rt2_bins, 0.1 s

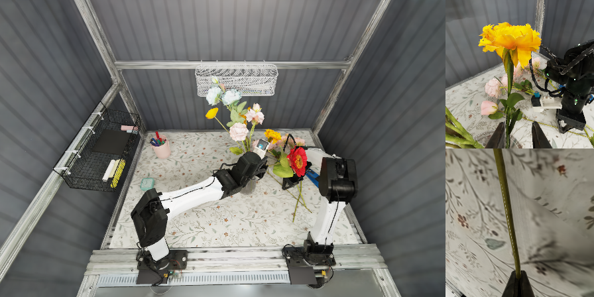R 312 -272 28, -23 36 -91, 43 -80 -42, 2. L 326 -115 283, 75 -58 -32, -61 -79 -2, 24. Camera -123 56 894, 63 -1 -78, -2 -100 0

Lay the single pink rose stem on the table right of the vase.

0 128 128 128 128 128 128 255 127 130 130 126 123 138 189
